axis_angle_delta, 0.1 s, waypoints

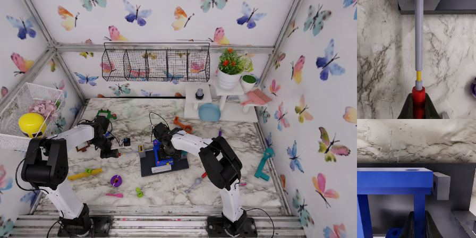R 323 -38 52, 25 6 -97, 20 -98 0, 12. L 316 241 51, 3 -25 -97, -98 -19 2, 16. Camera -125 -75 881, 63 -1 -77, 0 -100 1

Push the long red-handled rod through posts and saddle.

right position: 0.0 -0.2 -0.2; rotation: 0.75 -0.53 0.39 0.3; gripper: 0.0
left position: 0.4 -1.8 0.2; rotation: -0.03 -1.00 -0.03 0.8; gripper: 1.3
